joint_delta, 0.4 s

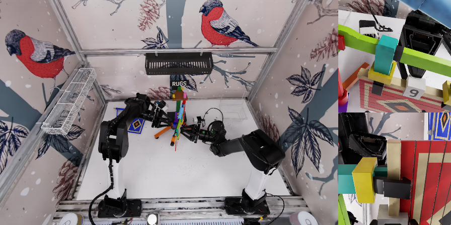R joints 25 107 39 65 -48 89, 340 -11 174, 29 96 -1, -1 -1 -100, 25. L joints -12 120 100 -63 73 71, 379 60 202, -15 -94 -31, -98 10 20, 38. Camera -126 65 876, 65 -1 -76, -2 -100 -1

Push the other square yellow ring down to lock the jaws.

R500500500500500500475 L496478489598498492501
